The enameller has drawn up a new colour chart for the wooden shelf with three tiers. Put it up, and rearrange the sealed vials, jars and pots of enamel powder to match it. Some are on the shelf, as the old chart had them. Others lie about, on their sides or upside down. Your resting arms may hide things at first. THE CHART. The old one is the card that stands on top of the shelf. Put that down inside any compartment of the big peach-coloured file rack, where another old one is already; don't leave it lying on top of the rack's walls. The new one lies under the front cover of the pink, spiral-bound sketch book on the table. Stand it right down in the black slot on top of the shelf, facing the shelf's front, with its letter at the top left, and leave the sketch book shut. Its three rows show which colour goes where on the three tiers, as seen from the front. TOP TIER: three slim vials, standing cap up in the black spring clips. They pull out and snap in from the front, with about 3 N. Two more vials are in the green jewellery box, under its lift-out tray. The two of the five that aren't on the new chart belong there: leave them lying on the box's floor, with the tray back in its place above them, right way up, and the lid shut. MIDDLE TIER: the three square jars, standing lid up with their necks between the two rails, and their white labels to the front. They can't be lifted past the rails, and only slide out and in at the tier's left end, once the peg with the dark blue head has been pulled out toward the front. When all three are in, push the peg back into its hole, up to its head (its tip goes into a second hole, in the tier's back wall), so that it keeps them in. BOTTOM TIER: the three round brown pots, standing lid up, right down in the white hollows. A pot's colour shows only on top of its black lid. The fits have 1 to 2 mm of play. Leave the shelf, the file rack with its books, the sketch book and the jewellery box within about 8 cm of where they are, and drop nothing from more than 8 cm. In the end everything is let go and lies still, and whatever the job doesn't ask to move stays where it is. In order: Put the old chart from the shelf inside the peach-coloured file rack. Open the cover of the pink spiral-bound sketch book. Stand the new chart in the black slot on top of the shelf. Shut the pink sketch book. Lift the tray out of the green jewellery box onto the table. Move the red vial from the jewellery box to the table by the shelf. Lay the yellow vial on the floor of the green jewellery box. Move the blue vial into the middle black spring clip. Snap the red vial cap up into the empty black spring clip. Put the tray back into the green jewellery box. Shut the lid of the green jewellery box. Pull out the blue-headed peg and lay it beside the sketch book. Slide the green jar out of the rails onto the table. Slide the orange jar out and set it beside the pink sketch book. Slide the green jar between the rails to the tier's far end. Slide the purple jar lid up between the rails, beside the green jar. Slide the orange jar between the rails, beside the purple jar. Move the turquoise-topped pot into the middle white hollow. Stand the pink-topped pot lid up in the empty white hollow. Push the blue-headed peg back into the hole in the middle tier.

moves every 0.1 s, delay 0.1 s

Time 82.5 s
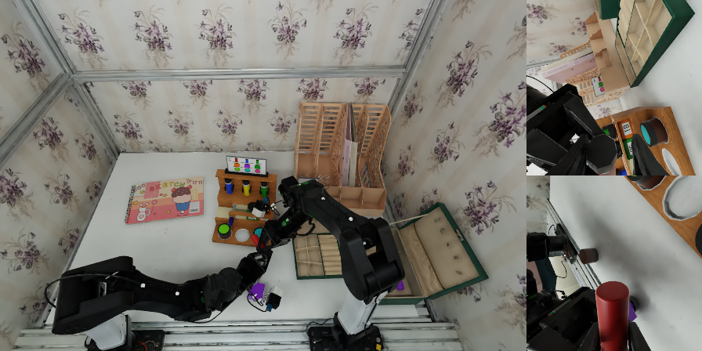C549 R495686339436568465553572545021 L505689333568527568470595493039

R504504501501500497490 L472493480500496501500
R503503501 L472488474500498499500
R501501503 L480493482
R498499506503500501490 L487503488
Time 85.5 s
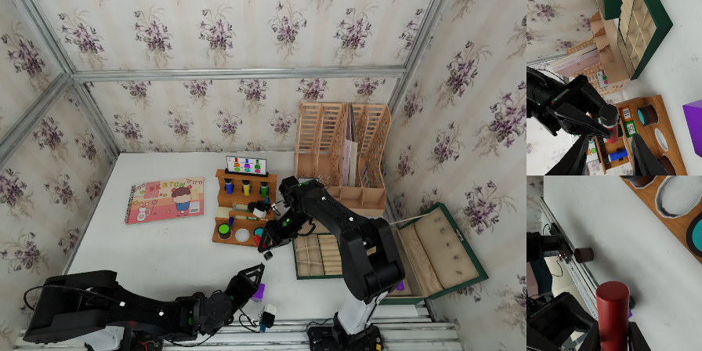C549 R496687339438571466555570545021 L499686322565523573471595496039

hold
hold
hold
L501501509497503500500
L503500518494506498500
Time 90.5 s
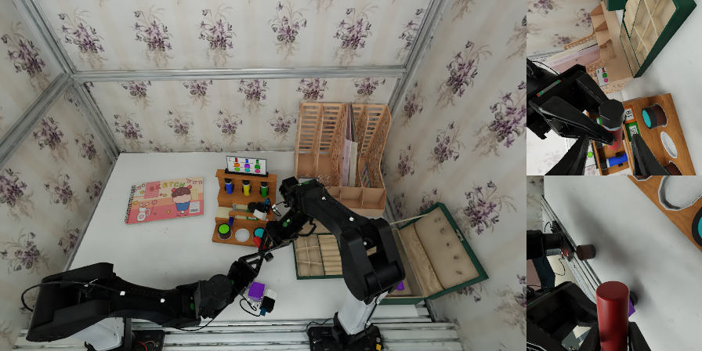C549 R497687338439570464556571544021 L498682329566523572475597493040

R498501505503500502490 L493511490498501503500
R497500504502500502490 L493513491498501504500
R497500504 L494513491498501504500
R497499504 L494512491498502504500
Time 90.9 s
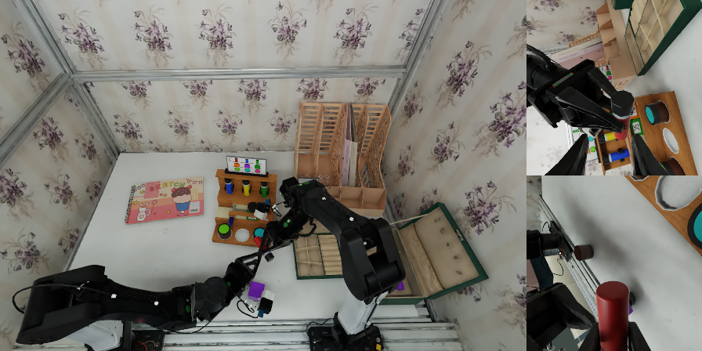C549 R497687338439571465556570544021 L497682329565523572475597492040

R497499503 L496509492498502503500
R498499501 L498504495
R498499501 L500500497
hold
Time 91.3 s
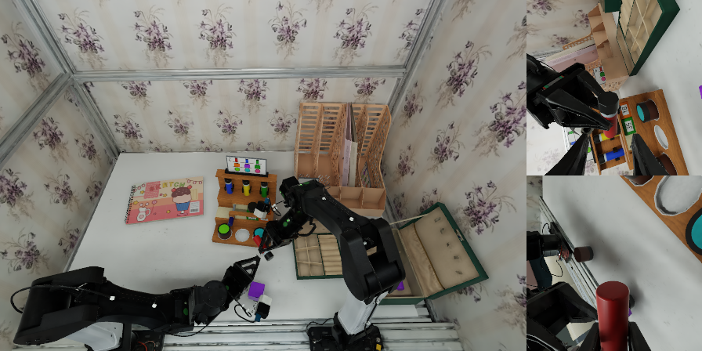C549 R496687339438571466555570545021 L496685327565526571472596491040

hold
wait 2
L479504505491488492500
L457509512481476485500
R502501501502499498490 L441509514476469480500
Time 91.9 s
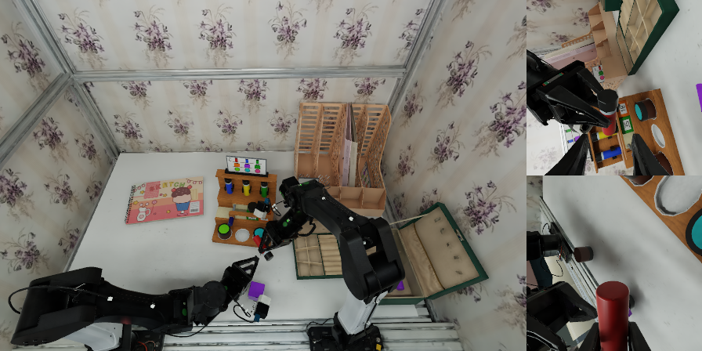C549 R496688339438571466555570545021 L493685327564527572476596486040

R506504501504497496490 L435508516476467478500
R503511501510489490490 L434509514476467479500
R500517501516480484490 L433511515476467481500
R493520501520473480490 L434510514476467481500
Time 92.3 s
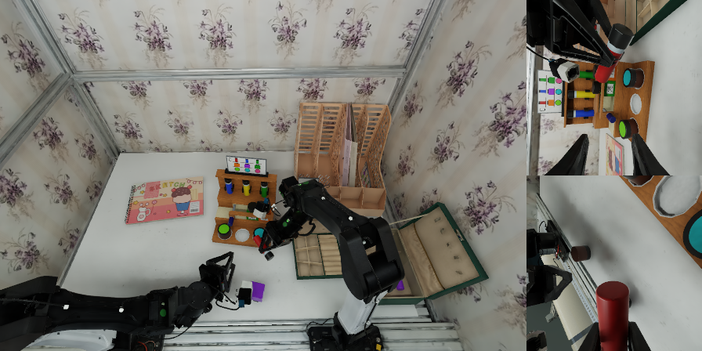C549 R496689340443575466554565553021 L475683331547533582510590458040

R490522500522470478490 L434510512475468481500
R492522501523470477490 L437510510474469481500
R493521503524470477490 L441506508474470480500
R494520505524470477490 L448502506473473479500
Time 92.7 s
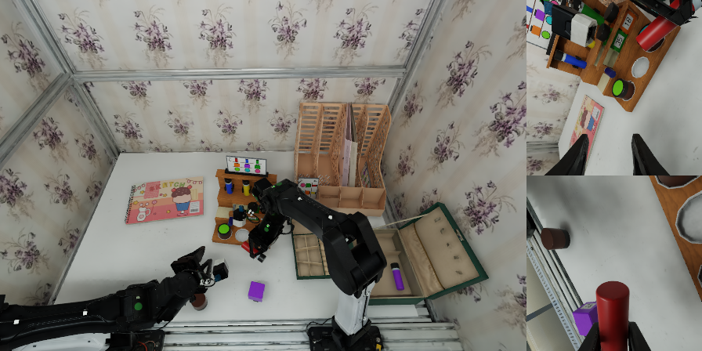C549 R489694338465588468544545578021 L457682336532542585541575448040

R493519507525470477490 L452499504473474477500
R490518509526470478490 L454499504472476477500
R486517510526471480490 L456499503472477477500
R482520509524474484490 L457498503472478476500
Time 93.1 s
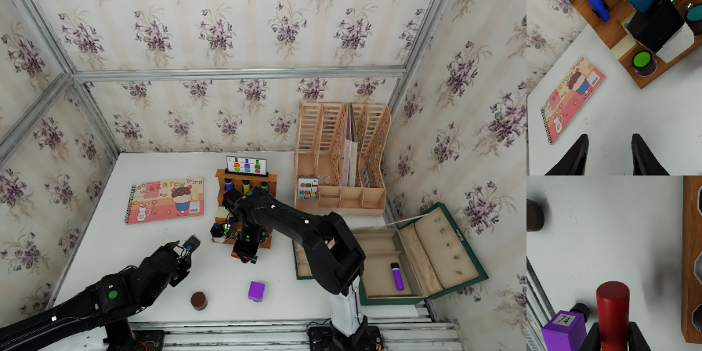C549 R481701337493598483517518597021 L438679342518557580576544452040

R479523509522478488490 L460497502473480475500
R488529508515486492490 L458493504476479475500
R495532508510493495490 L458490506478478475500
R505527506506498495490 L458487510484479480500
